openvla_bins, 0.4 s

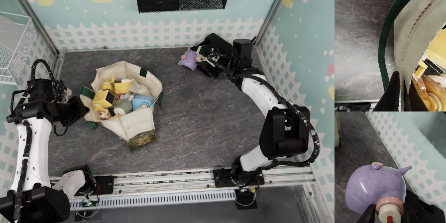R 138 -215 847, -70 -36 62, 43 -90 -4, 34. L -309 -4 785, 29 -5 96, 79 -55 -27, 3. Camera 873, 0 -49 -87

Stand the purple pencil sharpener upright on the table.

204 123 156 182 173 130 0 128 128 128 128 128 128 0
